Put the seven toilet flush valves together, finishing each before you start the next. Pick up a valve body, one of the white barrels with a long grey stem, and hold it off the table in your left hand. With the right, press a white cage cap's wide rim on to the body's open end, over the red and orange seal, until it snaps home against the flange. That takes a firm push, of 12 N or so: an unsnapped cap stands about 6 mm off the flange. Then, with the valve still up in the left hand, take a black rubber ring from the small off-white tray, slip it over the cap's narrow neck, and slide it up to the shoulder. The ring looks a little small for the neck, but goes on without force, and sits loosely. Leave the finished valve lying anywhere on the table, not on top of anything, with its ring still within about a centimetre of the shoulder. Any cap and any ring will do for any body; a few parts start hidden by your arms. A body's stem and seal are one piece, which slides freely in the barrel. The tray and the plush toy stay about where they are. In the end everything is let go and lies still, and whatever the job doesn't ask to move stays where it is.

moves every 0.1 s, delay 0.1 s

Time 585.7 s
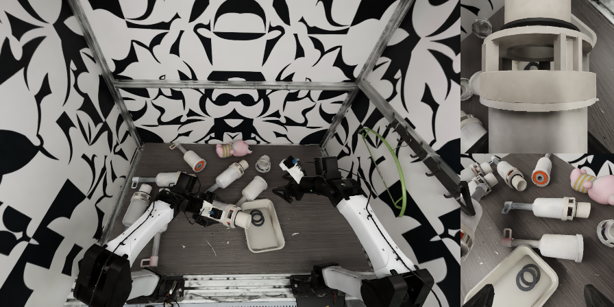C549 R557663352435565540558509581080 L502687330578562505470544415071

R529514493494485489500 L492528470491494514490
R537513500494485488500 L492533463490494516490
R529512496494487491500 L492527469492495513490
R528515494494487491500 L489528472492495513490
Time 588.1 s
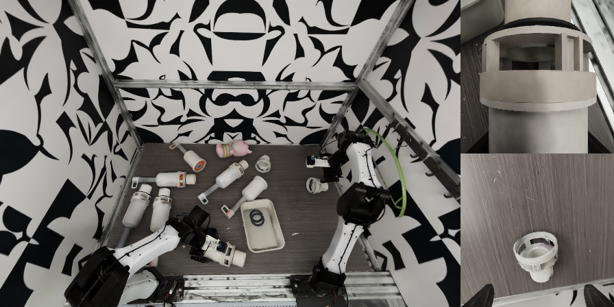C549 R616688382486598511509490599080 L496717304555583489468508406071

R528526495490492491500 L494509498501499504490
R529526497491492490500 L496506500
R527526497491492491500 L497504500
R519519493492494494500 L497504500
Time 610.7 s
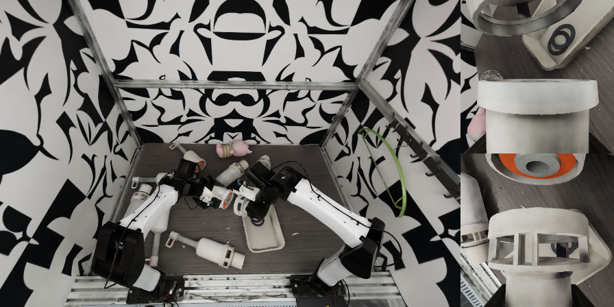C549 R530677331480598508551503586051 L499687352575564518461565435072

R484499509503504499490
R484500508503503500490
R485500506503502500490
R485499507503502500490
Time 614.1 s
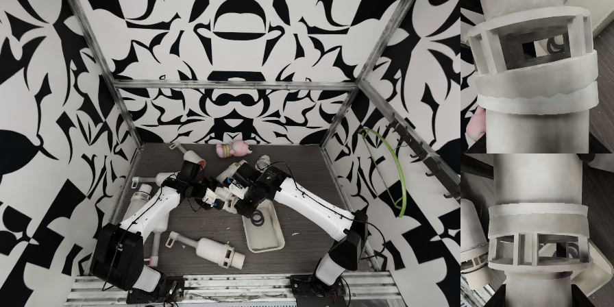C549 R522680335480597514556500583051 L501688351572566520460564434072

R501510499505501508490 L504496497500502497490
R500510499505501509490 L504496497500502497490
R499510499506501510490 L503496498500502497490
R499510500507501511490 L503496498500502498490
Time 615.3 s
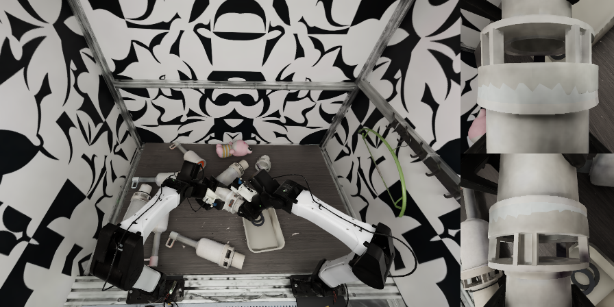C549 R521683335455588517558514580051 L502687351575564519461565435072

R489494506502499507490 L507499490497504498490
R489495506502499507490 L506499490497504498490
R491496506502499506490 L505500492498503499490
R491496506503499506490 L504500493498503499490
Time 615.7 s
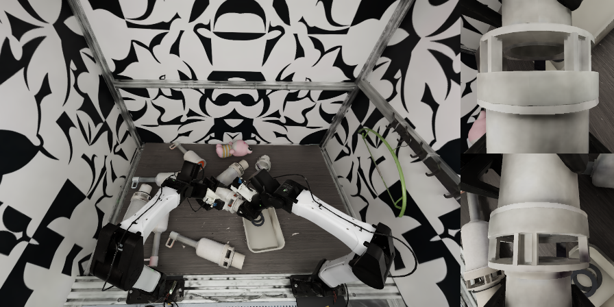C549 R521682335453587516558517580052 L502686350576563518461565435072

R488492510504499508490 L508498489497504498490
R484488514504500510490 L512496486497506497490
R481484518507500511490 L515494483497508495490
R477481521510500512490 L518493479496510494490
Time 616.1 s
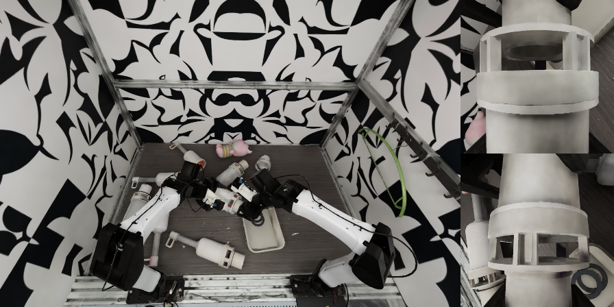C549 R521683334451586513557520579051 L502687350575564517461564434072

R474477524512499514490 L521491474495512493490
R470473527514499515490 L524490470494513492490
R467469530516499517490 L527489466494515490490
R464466533518499518490 L530487462493517489490
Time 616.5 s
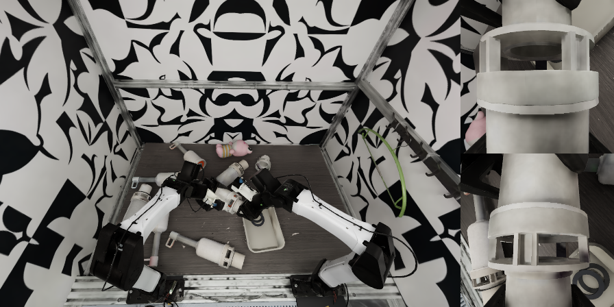C549 R521683334451586512557521579051 L502687349575564517461564434072

R464466533518499518490 L529487462493517489490
R464466533518499518490 L529487463493516489490
R464466533518499518490 L529487463493516489490
R464466533518499518490 L529487463493516489490
R471473527515499515490 L523490471494513492490
R476479522512500512490 L518492478496510494490
R480483519510500510490 L514494483497508495490
R482485518509500509490 L513494485497507495490
R485488515508500507490 L511495488498506496490
R488490512507500506490 L508496491499505497490
R490492511506500505490 L506497493499504498490
R492494509505500504490 L505497495499503498490
R493495507504500503490 L503498497500502499490
R495497506503500502490 L501499499500501500490
R497498504 L500499501501500500490
R498499503502500501490 L499499502
R498499504 L499499502
R498499504 L499499502
R498499504 L500499502
R498499504 L500499502
R498499504 L499499502
R498499504 L499499502
R498499503
R499499503
R499499503
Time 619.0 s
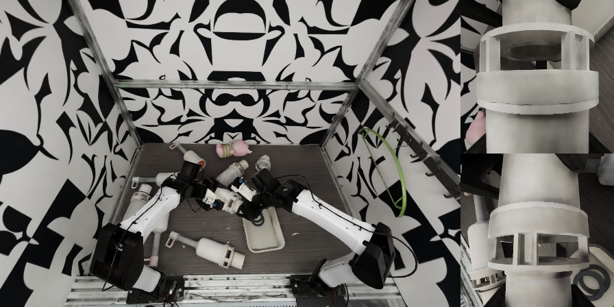C549 R520683334450586513557522579051 L502687350575564517461564434072

R499499502
R500499502
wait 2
R500499501501500500529
R500499501501500500529
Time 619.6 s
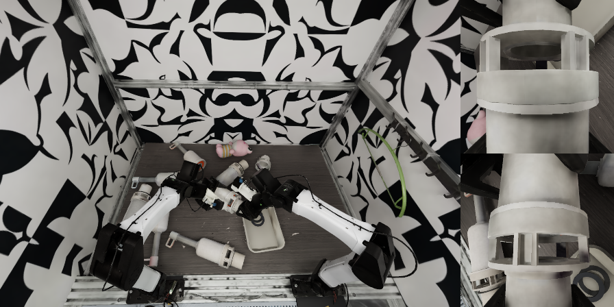C549 R520683335449585514557521579055 L502686350576563517461565435072

R502501499500500499521
R508506493496500496500 L493506507500495504490
R508506493496500496500 L493506507500495504490
R507506493496500496500 L493505506500495504490
R518498487496500496500 L484505512499495502490
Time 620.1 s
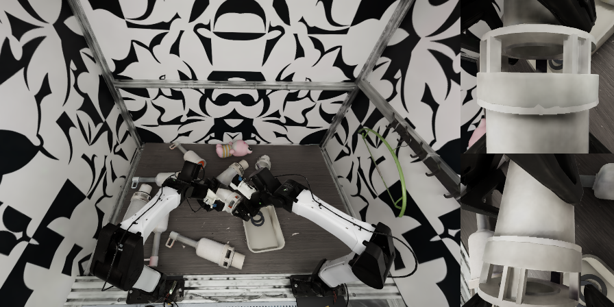C549 R518681337447583516556520580080 L504685348578561514460566436072

R529490481496500496500 L475504518498495501490
R534484479497500497500 L471504520498496500490
R541489480497505495500 L472493512494496495490
R544501483495510491500 L477483500491498490490
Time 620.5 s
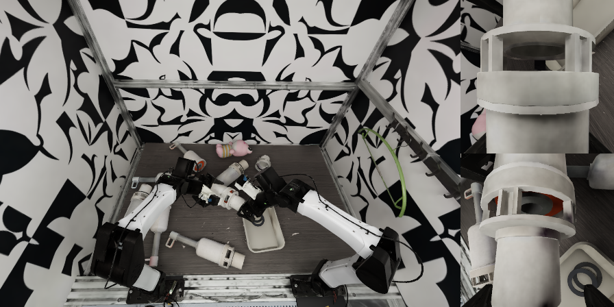C549 R524678335449584517558520579080 L498684353578560518465566433072

R538512486493511490500 L484481494491499489490
R533526494492514488500 L487474491490499487490
R528535500493517487500 L489469487490498486490
R524534503494516488500 L490468486490498487490
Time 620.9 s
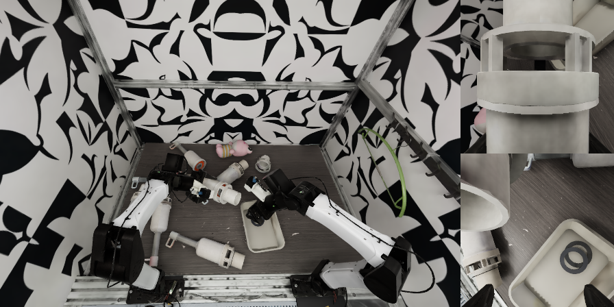C549 R533681333457588518567518572080 L492677354583553517474563427072

R520536508495517488500 L493476488493499491490
R517539512495519489500 L497487491495500495490
R514537512496518490500 L499497493496500497490
R513538512496518489500 L498501495496499499490
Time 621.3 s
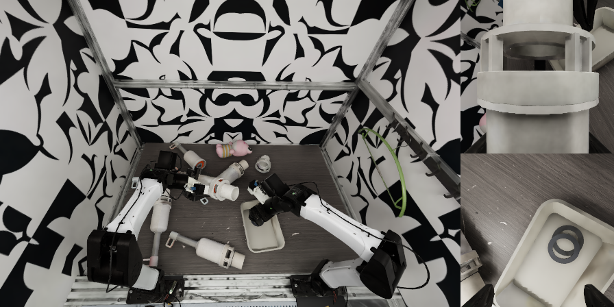C549 R538693335470594518579514559080 L491670352588546515481562424072

R511534512497517490500 L498501496
R510533510497516491500 L498502497
R509526506498513492500 L498502497
R508521503498511493500 L498502498
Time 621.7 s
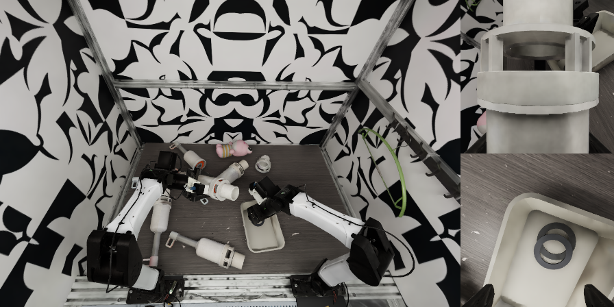C549 R541703339481597518588508547080 L491670352588546515482561423072

R507518502499510494500 L499502498
R507518500498508494500 L499503498
R507518498498507494500 L500503499
R506515497498506495500 L500503499
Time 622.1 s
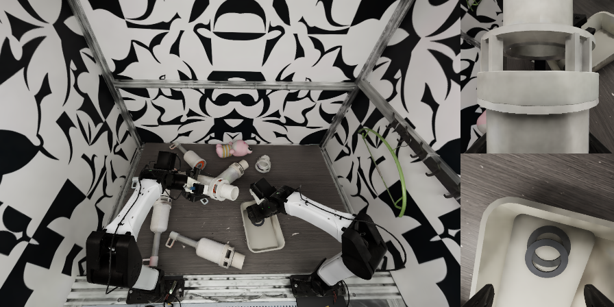C549 R542708341487597519592505538080 L490670351588546515482560422072

R506514496498505495500
R505513495497505495500
R505514495497504495500
R505513494497504495500
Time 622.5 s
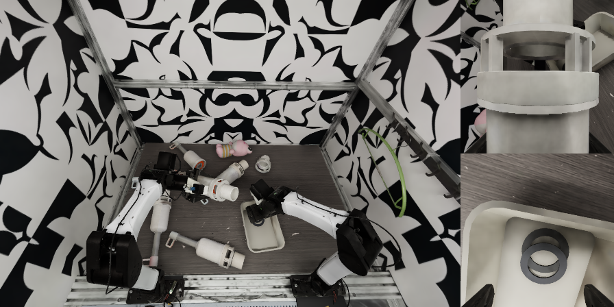C549 R542712342490598519594503533080 L490670351588546515482560422072

R504509494498502496500
R504506493498501496500
R505505493498500496500
R505505493498500496500
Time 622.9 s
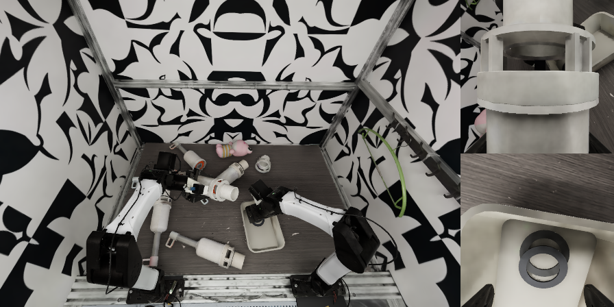C549 R542713342491598519595503531080 L490670351588546515482560422072

R505505493498500496500
R505505493498500496500
R505504494498500497500
R504502495
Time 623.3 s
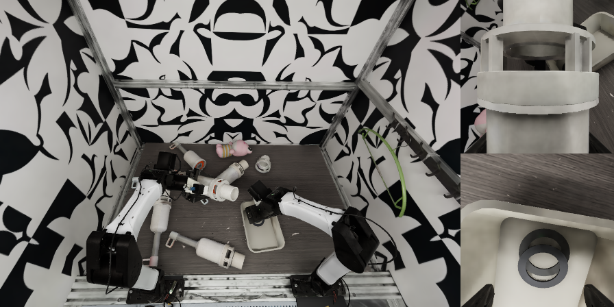C549 R542714342493598519595501531080 L490670351588546515482560422072

R503501497
R502500498
hold
hold
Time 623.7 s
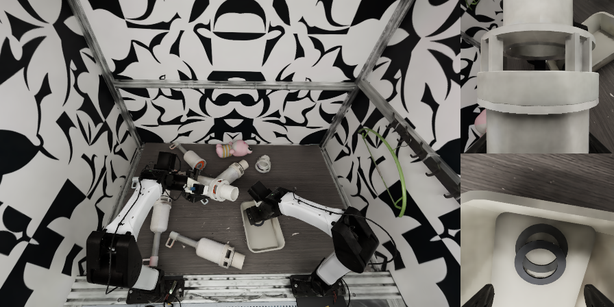C549 R543714341494598517595500531080 L490670351588546515482560422072

hold
hold
R500508500
R501515500500498500500
R500518501
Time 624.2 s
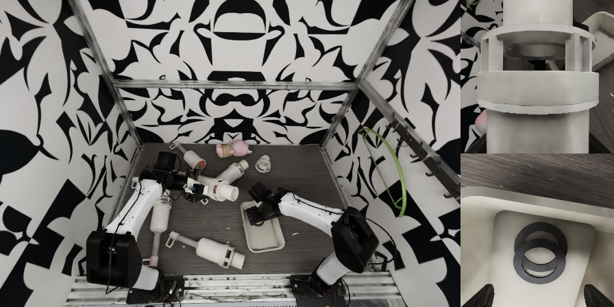C549 R544715340495599516595500531080 L490670351588546515482560422072

R497512504502498501500
R495509507503498503500
R494507508503498503500
R495508507503498502500
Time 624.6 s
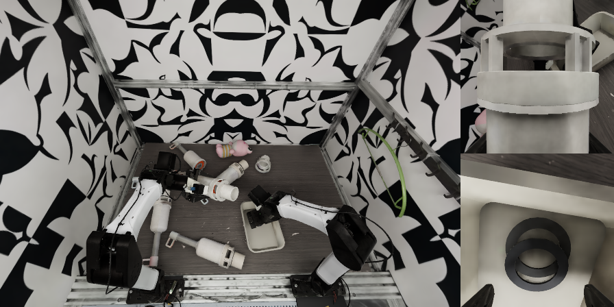C549 R545720339496599515595499531080 L490670351588546515482560422072

R495509507502498502500
R496506506502498502500
R496506506502498502500
R496507506502499502500
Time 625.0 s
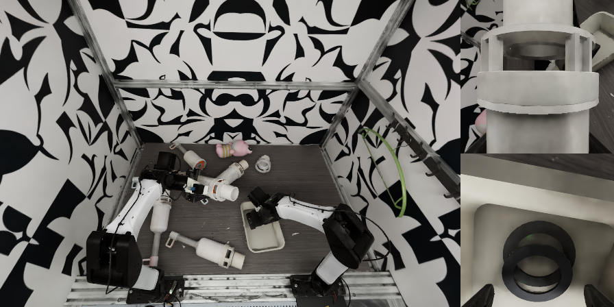C549 R545723339496599515595499532080 L490670351588546515482560422072

R496506506502499502500
R497504505
R497501506502499502500
R497500506502499502500
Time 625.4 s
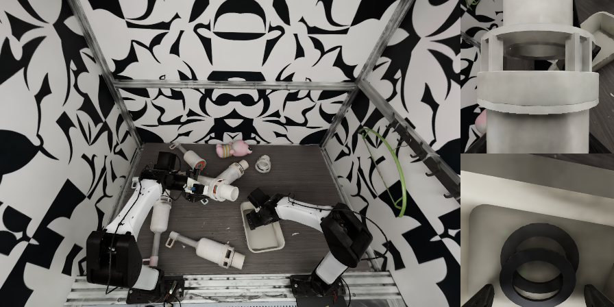C549 R545725339496599516595499532080 L490670351588546515482560422072

R497500505
R497500504
R497500504
R498500503
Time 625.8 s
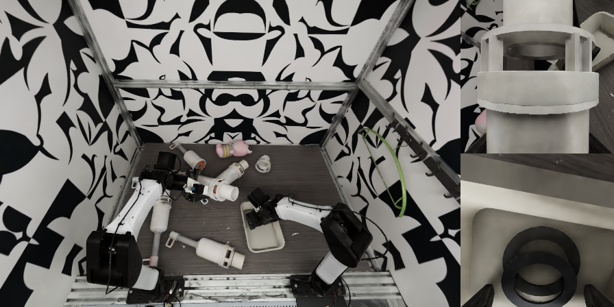C549 R544725340495598517595500532080 L490670351588546515482560422072

hold
hold
hold
hold
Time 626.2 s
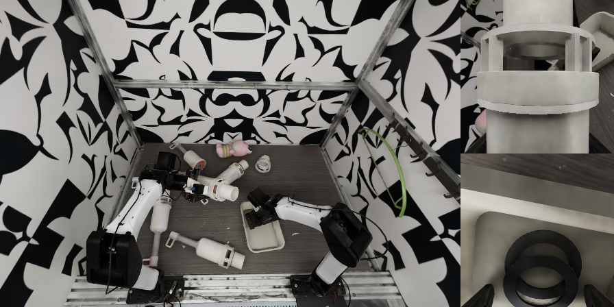C549 R544725340494598517594500533080 L490670351588546515482560422072

R500500500500500500477
R500500500500500500477
R500500500500500500487
R500500499500500500494
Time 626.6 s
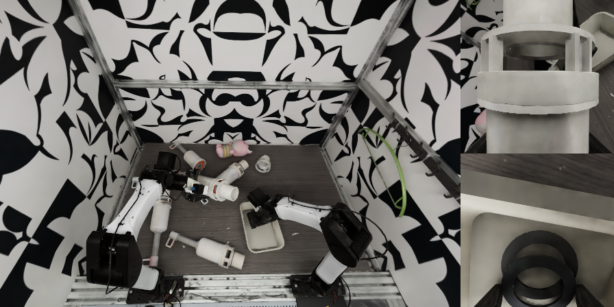C549 R544725340494598518594500533064 L490670351588546515482560422072

R500500499500500500494
R500500499500500500494
R500481499500500500504
R500463499
R498444498504495504500
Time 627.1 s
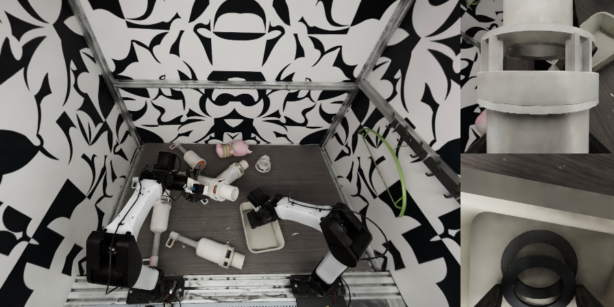C549 R544724340495598517594499533064 L490670351588546515482560422072

R494429498511490510500
R493425493515485513500
R491427489515483513500
R488433487514482512500
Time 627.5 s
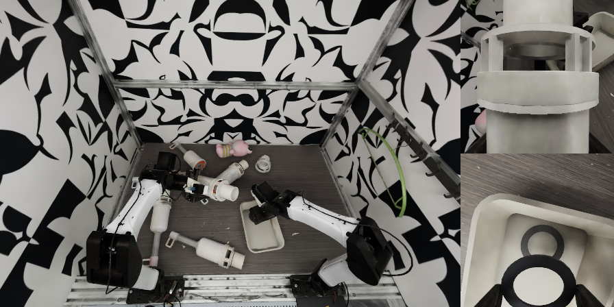C549 R543705340485595527591503541064 L490670351588546515482560422072

R485435485514481512500
R482432485515481513500
R480429485517481514500
R478428485517481515500
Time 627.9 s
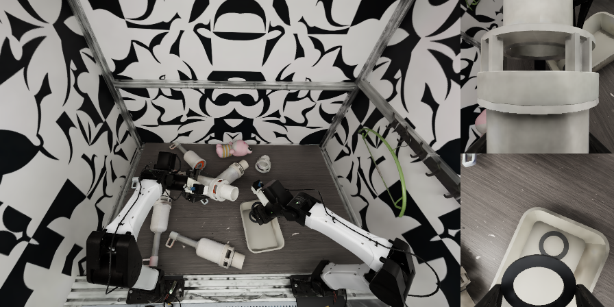C549 R539688337469588536582506556064 L490670351588546515482560422072

R477429485517480515500
R475430486517480515500
R473429486517480515500
R466432489518481516500
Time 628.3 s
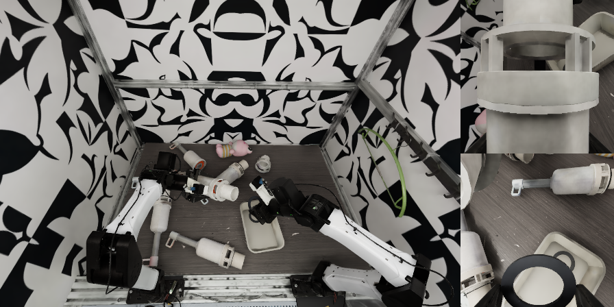C549 R533670333452577541570506571064 L490670351588546515482560422072

R460434493518481517500
R464451498515485515500
R471464503512490512500
R477477505509493509500
